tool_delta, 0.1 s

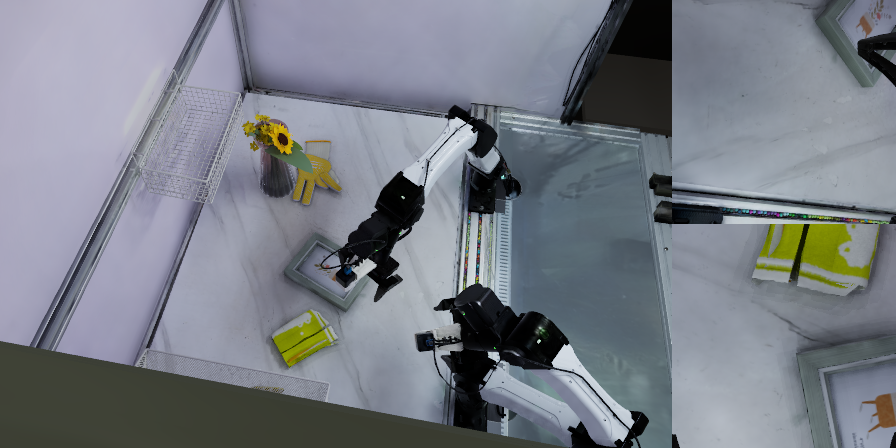R 57 1140 587, -30 91 -30, -71 -1 70, 93. L 218 1074 439, -43 83 37, -13 -46 88, 94. Camera 1264, 0 84 55, 100 0 0

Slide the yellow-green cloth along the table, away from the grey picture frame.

done
